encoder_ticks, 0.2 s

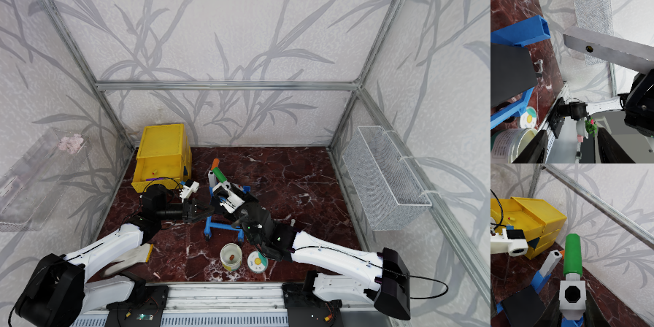R joints 64 65 49 6 37 -25, 256 -21 319, 89 44 -14, 45 -74 50, 22. L joints -21 70 31 20 61 -59, 230 54 218, 10 -98 -17, -22 -18 96, 49. Camera -119 -61 903, 63 -1 -77, -1 -100 1
2779,2790,2602,2116,2467,1767,22,1805,2845,2404,2271,2737,1372,49

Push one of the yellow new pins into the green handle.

2756,2834,2692,1964,2537,1943,12,1799,2848,2438,2224,2710,1446,47
